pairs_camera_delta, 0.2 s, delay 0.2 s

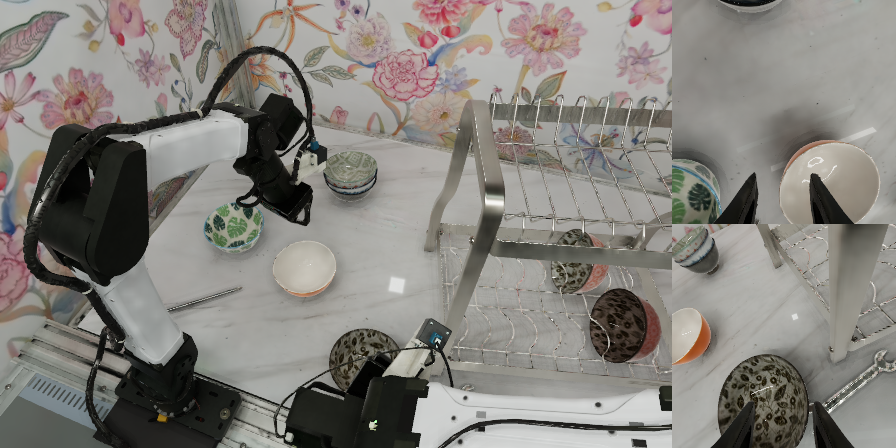R 86 200 607, 22 -17 96, 85 52 -10, 41. L -73 -15 808, 28 51 82, 75 42 -51, 38. Camera 717, -2 -65 -76

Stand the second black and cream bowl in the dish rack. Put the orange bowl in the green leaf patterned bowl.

R: position x=+4 y=+4 z=+3 rotation rx=-0.4 ry=+0.9 rz=-0.9 grip=+1 | L: position x=-27 y=+19 z=-26 rotation rx=-4.9 ry=+0.2 rz=-8.0 grip=+1
